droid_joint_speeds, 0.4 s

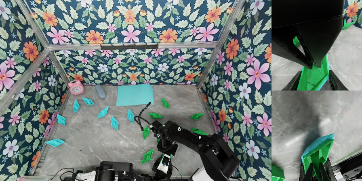R joints 39 91 52 -63 -1 68, 155 -177 54, -19 -12 -98, -47 -86 19, 9. L joints -92 133 63 36 -61 -31, 135 -171 32, 86 -43 -27, -44 -90 1, 49. Camera -85 -24 910, 65 4 -76, 2 -100 -3

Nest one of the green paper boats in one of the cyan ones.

[-0.01, -0.07, 0.20, -0.27, -0.01, 0.01, 0.56, -0.04, -0.10, -0.03, -0.15, -0.03, -0.05, 0.21]
